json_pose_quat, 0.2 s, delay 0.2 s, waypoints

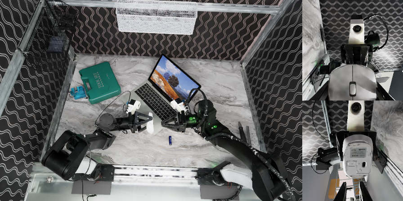R 187 -22 229, -10 99 -12, -2 -12 -99, 20. L 203 42 212, 10 -99 10, 0 10 99, 57. Camera -110 44 989, 47 -1 -88, 3 -100 2
{"right": {"position": [0.187, -0.022, 0.229], "rotation": [0.664, -0.746, -0.026, 0.042], "gripper": 0.020}, "left": {"position": [0.203, 0.042, 0.212], "rotation": [0.741, 0.670, 0.039, 0.034], "gripper": 0.057}}

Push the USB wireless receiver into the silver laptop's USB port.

{"right": {"position": [0.188, -0.022, 0.230], "rotation": [0.664, -0.747, -0.024, 0.035]}, "left": {"rotation": [0.739, 0.672, 0.042, 0.032], "gripper": 0.047}}
